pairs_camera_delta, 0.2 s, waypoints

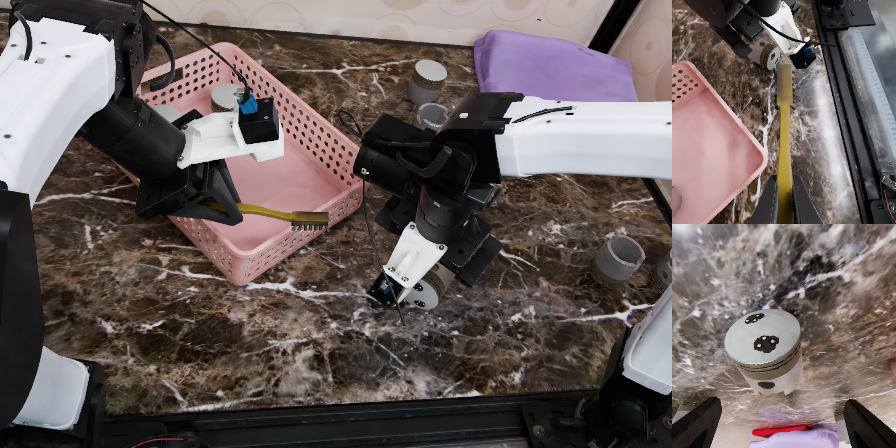R 122 32 830, 3 39 92, -77 -57 27, 89. L -106 -15 660, 56 50 66, 5 78 -63, 10. Camera 703, 19 -63 -76

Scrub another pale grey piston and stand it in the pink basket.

R: position x=+8 y=+7 z=-4 rotation rx=+1.3 ry=-3.1 rz=-5.4 grip=+1 | L: position x=+0 y=+0 z=-1 rotation rx=+0.0 ry=+0.0 rz=+0.1 grip=-10
